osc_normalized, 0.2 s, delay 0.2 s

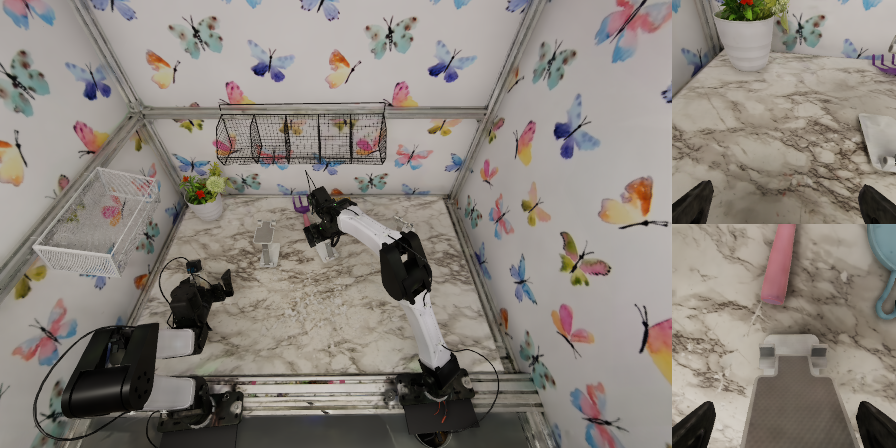R 473 -38 97, 40 16 -90, 37 -93 0, 93. L 344 314 101, 95 2 -32, 3 -100 3, 93. Camera -127 -23 875, 64 -6 -77, -9 -100 0

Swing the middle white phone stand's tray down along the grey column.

[0.000, 0.003, 0.002, 0.000, 0.000, 0.000, -1.00, 0.000, 0.000, 0.000, 0.000, 0.000, 0.000, -1.00]
